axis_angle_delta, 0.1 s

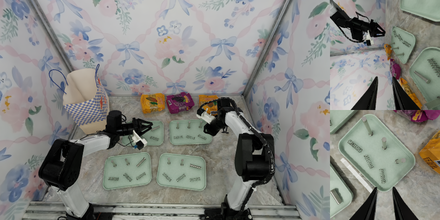R 403 -276 95, 29 29 -91, 72 -70 1, 32. L 396 34 160, 28 -93 -24, -1 24 -97, 30. Camera -103 -56 878, 64 1 -76, -3 -100 -3

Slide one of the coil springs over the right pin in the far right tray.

right position: -0.6 0.3 -1.1; rotation: 0.21 0.28 0.94 4.4; gripper: 3.3
left position: -0.2 0.0 -0.3; rotation: 0.12 0.97 0.21 1.0; gripper: 3.1
